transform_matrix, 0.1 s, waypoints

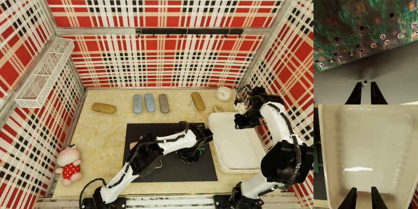R 314 -361 174, 16 2 -99, 9 -100 0, 19. L 201 -93 28, -7 4 -100, -41 -91 0, 15. Camera -128 80 895, 64 -3 -77, -2 -100 1
right matrix: 0.983 0.093 0.158 0.314 0.091 -0.996 0.017 -0.361 0.159 -0.003 -0.987 0.174; gripper: 0.019
left matrix: 0.910 -0.410 -0.068 0.201 -0.408 -0.912 0.036 -0.093 -0.077 -0.005 -0.997 0.028; gripper: 0.015

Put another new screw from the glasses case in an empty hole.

right matrix: 0.984 0.090 0.156 0.314 0.089 -0.996 0.011 -0.360 0.156 0.003 -0.988 0.175; gripper: 0.020
left matrix: 0.910 -0.409 -0.070 0.201 -0.407 -0.912 0.042 -0.092 -0.081 -0.009 -0.997 0.025; gripper: 0.014
